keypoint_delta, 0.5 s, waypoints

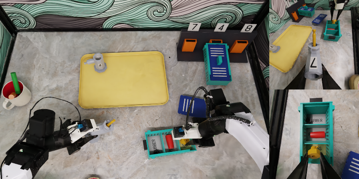R 195 833 195, -45 88 -11, -15 4 99, 30. L -142 769 207, 73 57 37, 38 11 -92, 36. Camera 901, 0 90 43, 100 0 0

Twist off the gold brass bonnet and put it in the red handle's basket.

R501522504497500508499498500 L500500500486496533513504467
